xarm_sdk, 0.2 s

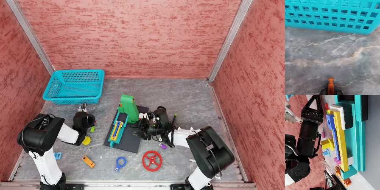R 273 -23 104, 17 91 -39, -24 -35 -91, 44. L 413 271 17, 86 14 -50, 16 -99 0, 12. Camera -123 -66 882, 63 -1 -78, 0 -100 1
right.set_servo_cartesian([273.5, -22.8, 103.9, -113.2, 9.1, -14.3])
right.set_gripper_position(388)
left.set_servo_cartesian([413.2, 271.1, 16.6, -179.9, -60.2, 9.2])
left.set_gripper_position(109)

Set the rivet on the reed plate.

right.set_servo_cartesian([273.2, -22.6, 103.7, -113.3, 9.1, -14.3])
right.set_gripper_position(389)
left.set_servo_cartesian([408.5, 269.7, 24.4, -180.1, -59.7, 9.3])
left.set_gripper_position(81)
